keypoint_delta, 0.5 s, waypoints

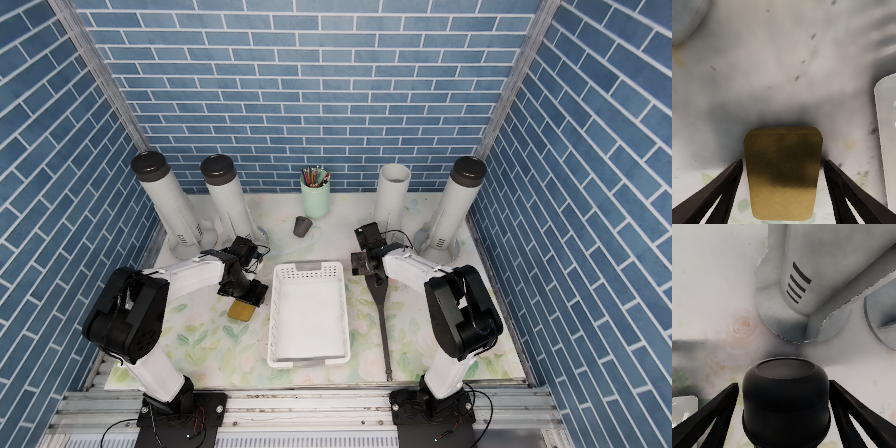R 130 817 516, 8 86 51, 99 -11 3, 91. L -259 866 424, 4 99 14, 95 1 -31, 86. Camera 881, 1 77 64, 100 -1 0

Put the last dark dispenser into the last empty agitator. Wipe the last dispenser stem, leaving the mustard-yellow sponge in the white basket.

R502514504495502497504500497 L500501501505500499497500502
